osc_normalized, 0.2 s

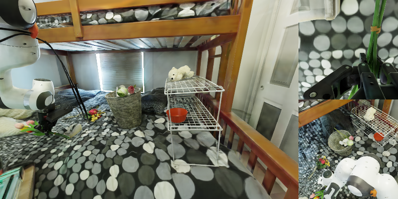R 172 516 64, -13 22 -97, -77 -64 -4, 15. Camera 241 -387 476, 61 73 -30, 76 -64 -1

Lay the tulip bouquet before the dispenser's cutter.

[0.000, 0.002, -0.054, 0.000, 0.000, 0.000, 1.00]
